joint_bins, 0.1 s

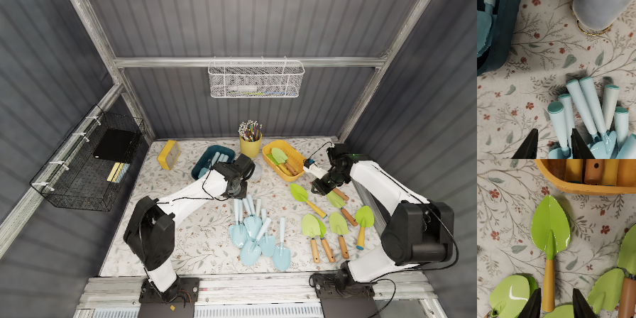R joints -1 94 72 -57 -9 -34, 335 -279 110, 18 16 -97, 57 -82 -3, 34. L joints -40 103 83 -54 -8 -30, 321 71 117, 30 -6 -95, -15 -99 2, 35. Camera -49 60 799, 63 -1 -78, -2 -100 -1

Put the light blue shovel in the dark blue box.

125 120 120 129 127 125 94 120 125 125 125 126 117 100
